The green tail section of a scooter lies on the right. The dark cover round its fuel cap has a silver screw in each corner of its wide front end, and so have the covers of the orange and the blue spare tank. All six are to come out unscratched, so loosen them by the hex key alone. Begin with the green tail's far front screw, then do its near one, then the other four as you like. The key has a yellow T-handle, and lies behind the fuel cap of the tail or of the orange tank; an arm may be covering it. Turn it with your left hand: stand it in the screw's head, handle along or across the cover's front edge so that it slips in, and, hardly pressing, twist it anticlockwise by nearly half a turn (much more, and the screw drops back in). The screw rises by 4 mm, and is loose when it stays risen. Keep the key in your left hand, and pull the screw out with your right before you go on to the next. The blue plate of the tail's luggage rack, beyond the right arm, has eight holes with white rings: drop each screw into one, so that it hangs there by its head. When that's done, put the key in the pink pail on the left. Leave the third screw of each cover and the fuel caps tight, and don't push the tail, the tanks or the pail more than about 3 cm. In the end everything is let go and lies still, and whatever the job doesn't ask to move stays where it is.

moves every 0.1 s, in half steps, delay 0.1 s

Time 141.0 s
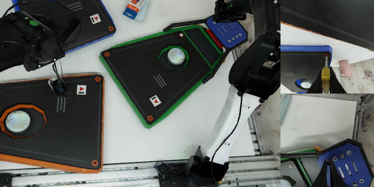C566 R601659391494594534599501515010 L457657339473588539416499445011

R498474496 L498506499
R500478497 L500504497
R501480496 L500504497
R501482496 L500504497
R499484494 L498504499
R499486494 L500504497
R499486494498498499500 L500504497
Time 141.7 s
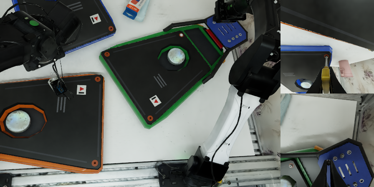C566 R601659390494594534599501515010 L457657339473588539416499445011

R499486494 L498504499
R499486494 L498504499
R498484499 L500504497
R500484500 L500504497
R500484503 L498504499
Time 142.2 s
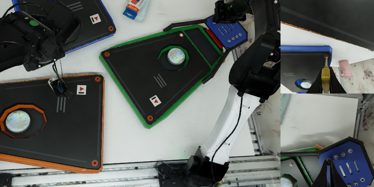C566 R601659389494594533599502515010 L457657339473588539416499445011

R500484503 L500504497
R501486506 L500504497
R499492504 L498504499
R500496503 L500504497
L500504497
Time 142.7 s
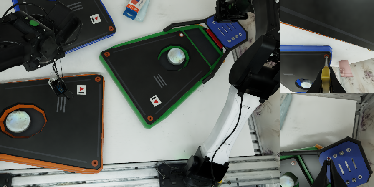C566 R601657389494594533599501515010 L457657339473588539416499445011

L498504499
R502502501 L498504499
R502502501 L500504497
R502506501 L500504497
R502508501 L498504499
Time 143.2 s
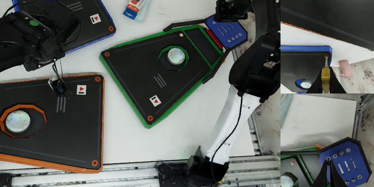C566 R601657390494594534599501516010 L457657339473588539416499445011

R501512498499502502500 L498504499
R501514498 L500504497
R500516497 L500504497
R501520496496502502500 L498504499
R501520496 L500504497
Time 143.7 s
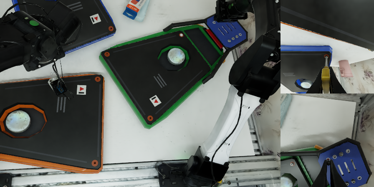C566 R601658390494594534599500516010 L457657339473588539416499445011

R500516497 L498504499
R500516497 L498504499
R501516496 L500504497
R501516496 L500504497
R501516496 L500504497
R500514497 L498504499
R501510498 L498504499
R500506500 L500504497
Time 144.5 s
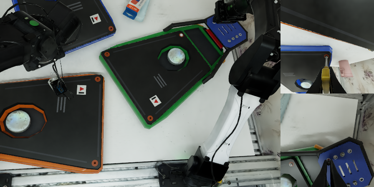C566 R601659390494594533599501516010 L457657339473588539416499445011

R501504498 L500504497
L498504499
L500504497
L500504497
L500504497
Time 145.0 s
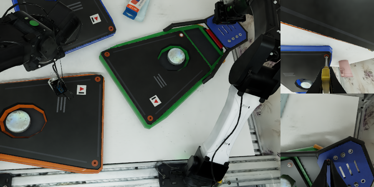C566 R601660389494595532599501515010 L457657339473588539416499445011

L498504499
L498504499
L498504499
L500504497
L500504497501488496490
L500504497503478492490
R499498502500500500509 L500504497510452480490
R499498502500500500509 L498504496517428470490
R498500496497500500507 L499504494526400457490
R497502490494500501500 L499502494533380447490
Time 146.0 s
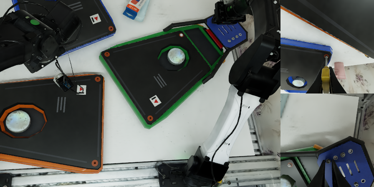C566 R601660389494595532599501515018 L457657338473588538431510428011

R494498481490500503500 L499500494537366443490
R492494477488500503500 L499500494539360439490
R492474497499498502500 L499498494540356438490
R490456520509498501500 L499496494541354436490
R467444545522492501510 L502496494542352434490
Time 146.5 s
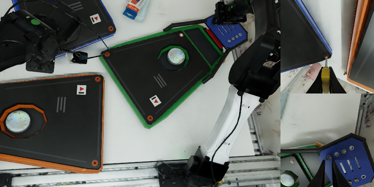C566 R601657388493595530599502515018 L457658338473589537517542411011

R444438563532488501510 L502494494542352434490
R393456556530482502506 L499496494541354436490
R350464550531476505500 L499498494540356438490
R320466530529472508500 L494498491535376449490
R314450521531472508500 L492500487528394458490
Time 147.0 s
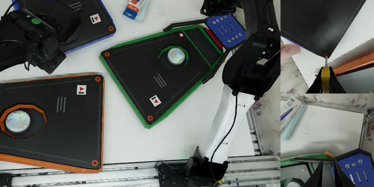C566 R582658395488591538597502526028 L458657337474589537587538469011

R321436516536474509500 L488494482513430475490
R325436510537476507500 L488488476504460488490
R326444498536476509500 L489476475494484498490
R325450490534478507500 L489464475490498503490
R329452480534478507500 L493452483492504501490
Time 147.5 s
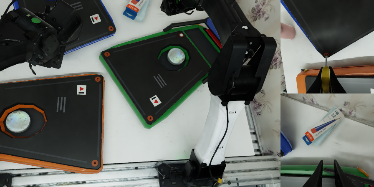C566 R546657393476586545590502544028 L458656336474590535595529495011

R333448475535480506500 L500444497498506496490
R337448466537482507500 L492430529503516492490
R340446461538482505500 L479422549504526491490
R345448452537484507500 L442420569501542496490
R347448449537484507500 L417420578497556500490
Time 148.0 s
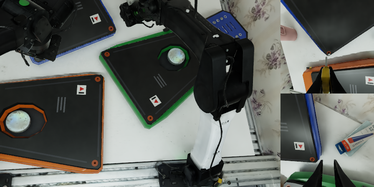C566 R512658381466580549580498559028 L454647340481592533596525486011

R352450438535486506500 L391428579492570504490
R356450433535486506500 L380438574490578507490
R361452422535486506500 L371452560486584509490
R365452417535486506500 L367462547485586511490
R369452408534484507500 L359470539485584511490
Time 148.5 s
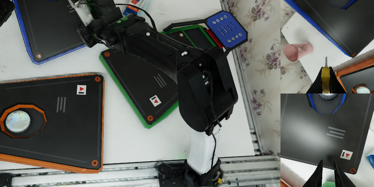C566 R485660365459575552571490570028 L429639354489595530586524455011

R369452401532482511500 L353476532483582513490
R382464407526482512500 L358478536491576516490
R394476418522484511500 L368478540499570519490
R424492452516490509500 L405474535505556516490
R448516477511494505500 L433470535511544515490
